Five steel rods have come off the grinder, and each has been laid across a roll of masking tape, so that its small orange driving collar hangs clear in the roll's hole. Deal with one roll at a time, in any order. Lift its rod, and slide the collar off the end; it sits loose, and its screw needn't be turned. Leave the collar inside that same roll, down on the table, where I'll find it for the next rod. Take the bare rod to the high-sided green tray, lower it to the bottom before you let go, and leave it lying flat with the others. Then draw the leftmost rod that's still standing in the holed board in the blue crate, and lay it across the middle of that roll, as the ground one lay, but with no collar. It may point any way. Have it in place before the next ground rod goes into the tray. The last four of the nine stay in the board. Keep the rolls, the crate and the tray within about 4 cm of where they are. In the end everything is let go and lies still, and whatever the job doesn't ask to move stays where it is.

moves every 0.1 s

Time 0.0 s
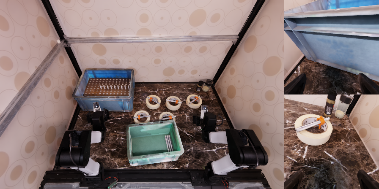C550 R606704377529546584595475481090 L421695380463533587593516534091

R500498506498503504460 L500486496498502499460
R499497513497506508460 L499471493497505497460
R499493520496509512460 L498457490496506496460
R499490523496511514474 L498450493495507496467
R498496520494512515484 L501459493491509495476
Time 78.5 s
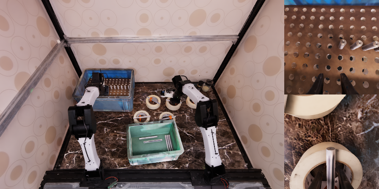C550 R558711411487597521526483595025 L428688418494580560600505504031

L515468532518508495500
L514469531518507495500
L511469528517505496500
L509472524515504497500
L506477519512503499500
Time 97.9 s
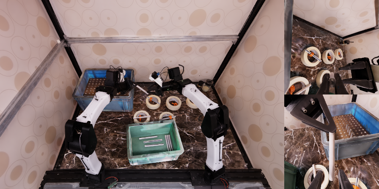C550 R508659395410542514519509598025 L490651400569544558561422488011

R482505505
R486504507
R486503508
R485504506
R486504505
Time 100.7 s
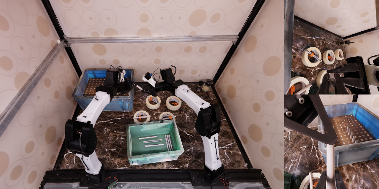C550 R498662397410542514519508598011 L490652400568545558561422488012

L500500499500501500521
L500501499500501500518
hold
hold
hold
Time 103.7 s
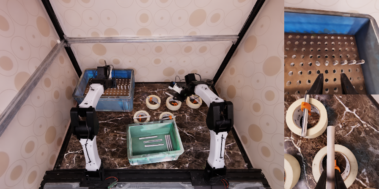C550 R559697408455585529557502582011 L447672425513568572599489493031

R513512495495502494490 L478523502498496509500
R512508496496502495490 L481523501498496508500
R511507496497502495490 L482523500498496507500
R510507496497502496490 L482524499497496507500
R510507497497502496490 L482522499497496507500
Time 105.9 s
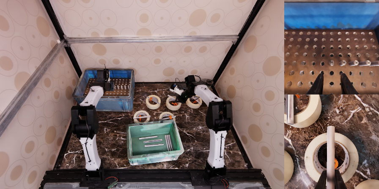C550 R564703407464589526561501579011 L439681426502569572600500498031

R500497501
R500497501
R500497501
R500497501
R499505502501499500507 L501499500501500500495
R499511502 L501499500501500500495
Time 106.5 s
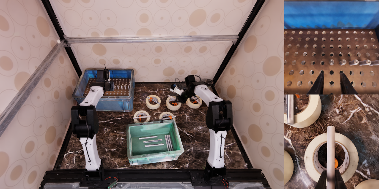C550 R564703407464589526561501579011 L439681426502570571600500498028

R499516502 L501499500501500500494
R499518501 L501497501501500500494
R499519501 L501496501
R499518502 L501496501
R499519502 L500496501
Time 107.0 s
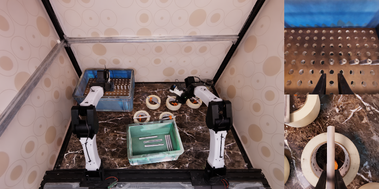C550 R564705407464589528561500580011 L439681425502570571600500498022

R499520501 L500496501
R499522500 L501497501
R499524500 L500497501
R499523499 L500497501
R499520499 L500497501
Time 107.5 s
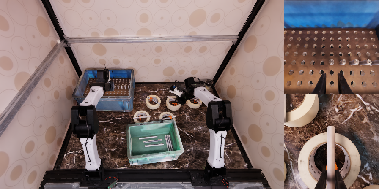C550 R564707408464588529561499580011 L439681426502570572600500498022

R499519499 L500498500
R499519498497500500500 L500498500
R499519498497500500500 L500498500
R499519498497500500500
R499518498496500500500
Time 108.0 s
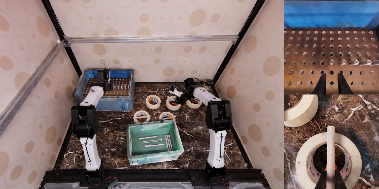C550 R564709408464589528561499580011 L439681426502570572600500498022

R499514498497500500500
R499506499 L500498500
R499503499
R499503498
R499503498
R500503499
R500503499
R500503499
R500503499
R500503499
R500503499
R500503499
R500503499499500500515
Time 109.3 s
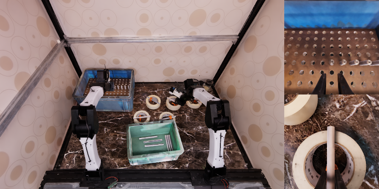C550 R564711408464589527561500580013 L439681426502570572600500498022

R500503499499500500515
R500501499499500500510
R502496499
R502496499
R502496499
R502490499
R502484499
R502472499
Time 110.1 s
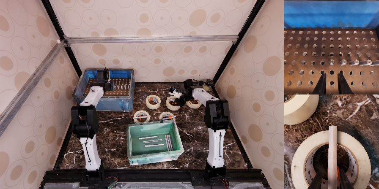C550 R563712407463589525560502580025 L439681426502570572600500498022

R502461500
R483452501508499498500
R464447501515499497500
R452453500518499497500
R444458501519498499500
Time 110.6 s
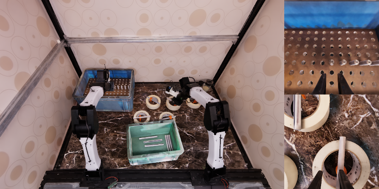C550 R554704404467590529558495581025 L439681426502570572600500498022

R449466506519500500500
R456474509518502500500
R459476509517503500500
R462473510518503501500
R468470511517502503500
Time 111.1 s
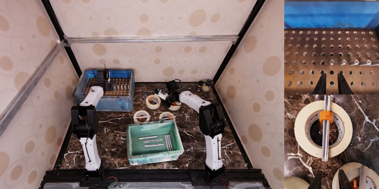C550 R537705403470588538555484582025 L439681426502570572600500498022

R473473512516502503500
R478474514516502503500
R480476514516502503500
R481478512514502503500
R481478511513501503500
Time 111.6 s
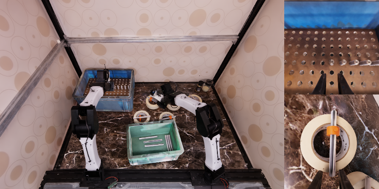C550 R531706403472585545555476580025 L439681426502570572600500498022

R483478512512501504500
R485481511511501503500
R486484509510501503500
R485486508509501503500
R486487507508500503500
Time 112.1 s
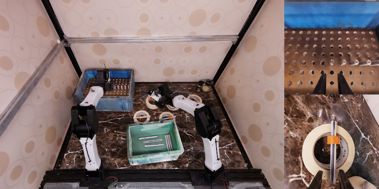C550 R527704405472581551555470578025 L439681426502570572600500498022

R489487508507501503500
R492488507506501503500
R493489507505501503500
R493489506505500503500
R493489506505500503500
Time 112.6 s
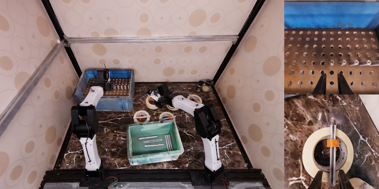C550 R526703406472580553555468577025 L439681426502570572600500498022

R493490505504500503500
R495492503503500502500
R498494502
R499495501
R500496501
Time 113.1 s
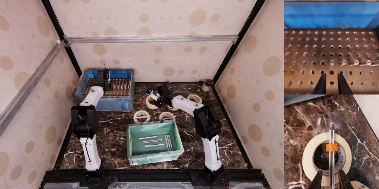C550 R524702407470578555556467576025 L439681426502570572600500498022

R501497500
R501497500
R500497500
R501497500
R501497500
R500497500
R501497500
R501497500
R501497500
R501497500
R499505504
R498511508
R498515511
R498515510
R497520510
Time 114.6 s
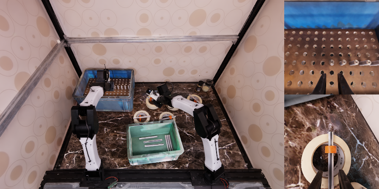C550 R524702408470577556556467576025 L439681426502570572600500498022

R497522510
R497521511
R497520511
R497519512
R498518512
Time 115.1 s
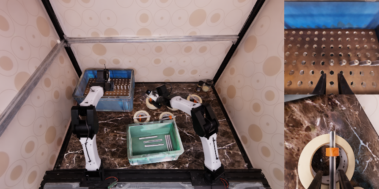C550 R523706409470577556556467576025 L439681426502570572600500498022

R498518511
R499516509
R500514508
R500512508
R500512508
R500513508
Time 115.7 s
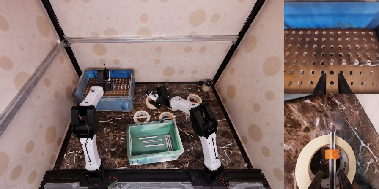C550 R522707410470577556556467576025 L439681426502570572600500498022

R500513507
R501512505
R501508502
R499502501
hold
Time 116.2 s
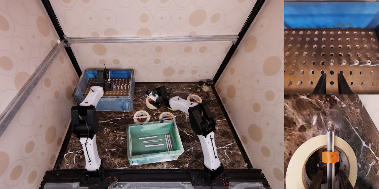C550 R523710412470577556556466576025 L439681426502570572600500498022

hold
hold
R499501499500500500474
R499501499500500501474
R499501499500500501489
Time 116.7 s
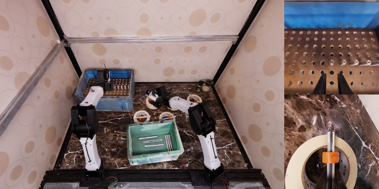C550 R523710412470577556556466576011 L439681426502570572600500498022

R499501498500500500489
R499501499500500500489
R501494497498500499490
R503487495496500497490
R507483491494500494490
R511479489493500492490
R518480486492501488490
R524481484490501484490
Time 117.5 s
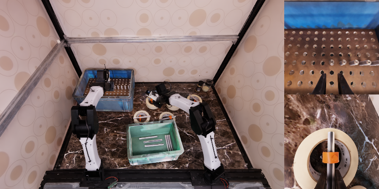C550 R525708408476584548553470579011 L439681426502570572600500498022

R525483484489501481490
R524486485488500479490
R523493484487500477490
R525499481484500476490
R526499478484500477490
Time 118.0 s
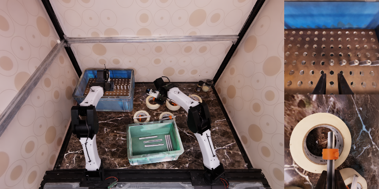C550 R531704407494593537547470583011 L439681426502570572600500498022

R524494476486500480490
R520489478491499485490
R515485483495499490490
R512478487498499495490
R510468490502499498490
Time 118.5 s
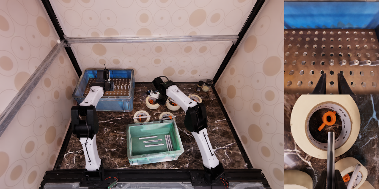C550 R535703403504596528544473586011 L439681426502570572600500498022

R503455478501494504490
R497442466500489509490
R491438456500487511490
R486441455500487511490
R482453453499487509490
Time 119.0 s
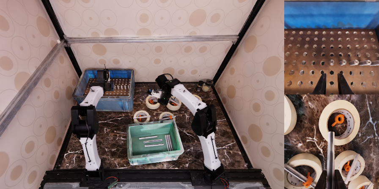C550 R533689393492596528537477590011 L439681426502570572600500498022

R480465452497488508490
R483471449495488507490
R486470449496489507490
R487466449497490508490
R487464448497490508490
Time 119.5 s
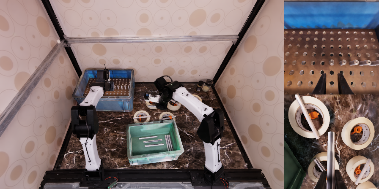C550 R525682378480596521526485595011 L439681426502570572600500498022

R486465448497490508490
R486469447497490508490
R488473446496490507490
R489475446496490507490
R488477447496490507490
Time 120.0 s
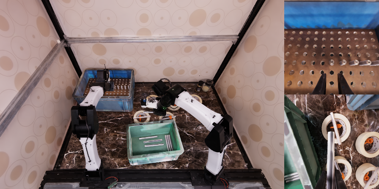C550 R518675361469594514515490598011 L439681426502570572600500498022

R488480446496491507490
R488482446496491508490
R488488446495491508490
R487492449496492508490
R487494453496492507490
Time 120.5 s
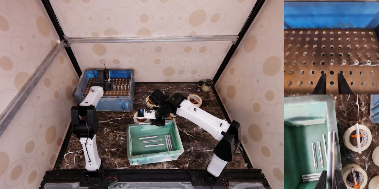C550 R512674344463593505503495600011 L439681426502570572600500498022

R490493465497495506490
R492493471498496506490
R495493475498497506490
R496494474498497505490
R496492476499497505490
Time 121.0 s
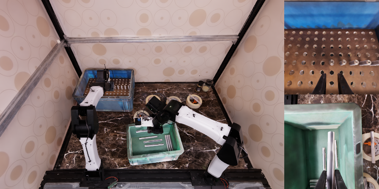C550 R508677333460592498495500600011 L439681426502570572600500498022

R497491479499498505490
R499490482499498505490
R500490484499498505490
R500490484499498504490
R500491483499498504490
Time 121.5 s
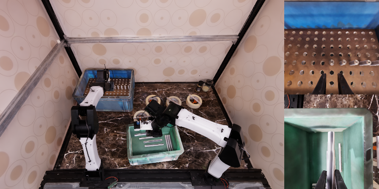C550 R506678329458591496492500600011 L439681426502570572600500498022

R500490483499498504490
R502490486499499503490
R503488489500500503490
R504488491
R504488491
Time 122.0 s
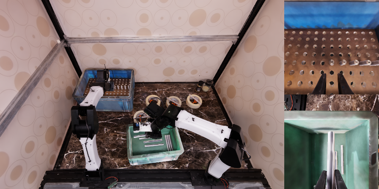C550 R505679328457590495491501600011 L439681426502570572600500498022

R505488491
R505489491
R504490493
R503494495
R502500497
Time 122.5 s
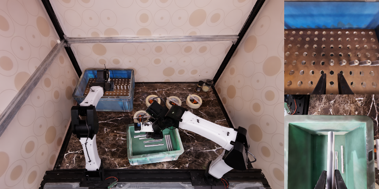C550 R506675326454589497491499600011 L439681426502570572600500498022

R502503498
R502503498
R501503499
R500502499
R500502500
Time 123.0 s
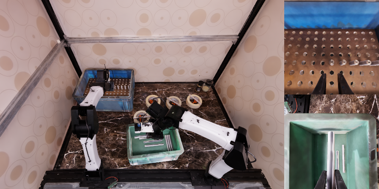C550 R506675325455589496491500600011 L439681426502570572600500498022

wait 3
R499516498497500499490
R499531496494500499490
R499532496494501499490
R496535498494501499490
R493536500495502501490
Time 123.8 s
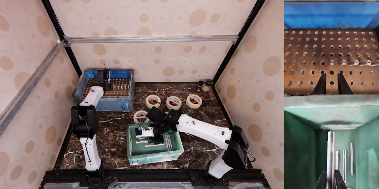C550 R508686322458590489491508599011 L439681426502570572600500498022

R493532501495502501490
R494537500494502500490
R493537501494502501490
R493533501495502502490
R495536500495502501490
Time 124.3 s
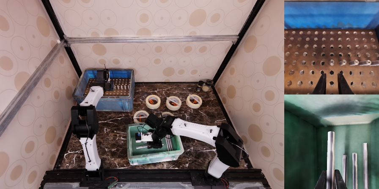C550 R508701319461590482493517598011 L439681426502570572600500498022

R494538502494502501490
R494533503495502501490
R495532504497502501490 L499507505
R495527505 L499514511
R495518506500501503490 L499514511
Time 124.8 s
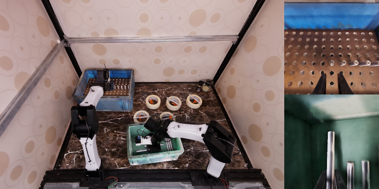C550 R508712318461590478494521598011 L439680426502569572600500498022

R495515506 L500521514
R496512506 L500529514
R498511505 L500531514
R500511504 L500527511
R500509503 L500522511
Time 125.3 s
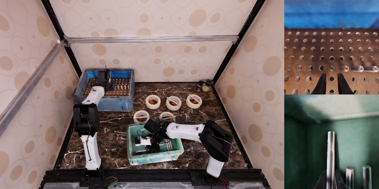C550 R506715319459589479494520598011 L439685429502569572600500498022

R500508504 L500519511
R501508503 L500520512
R501509503 L500523511
R502509503 L500525510
R502510503 L500523510
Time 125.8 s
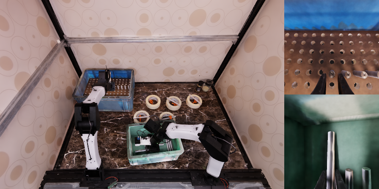C550 R506716319458588479493520598011 L439687431502569573600500498022

R503509503 L500520508
R503509502 L500517507
R504509502 L500516505
R504509502 L500516505
R504509502 L500516505
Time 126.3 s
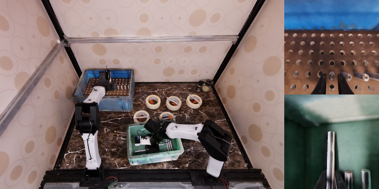C550 R505716319457587478493521598011 L439688433502569573600500498022

R505508502500501497490 L500517505
R505507501500501496490 L500516503
R506507501501500496490 L500510501
R506507501501500496490 L500503501
R506506500501500496490
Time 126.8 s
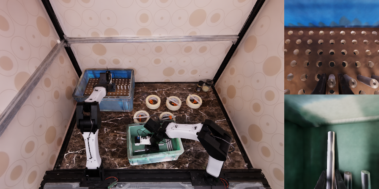C550 R505716320456587477493522597011 L439692434502570572600500498022

R506506500500500496490
R505506500500501496490
R505505500501501497490
R505505501501501497490
R505505501501501497490
R504505501501501497490
R504505501501501497490
R504505501501501497490
R504504501501501497490
R504504501501501497490
R504504501501501497490
R505504502501501497490
R505504502501501497490
R504504501501501497514 L499500499500500500479
R504504501501501497508 L499500499500500500479
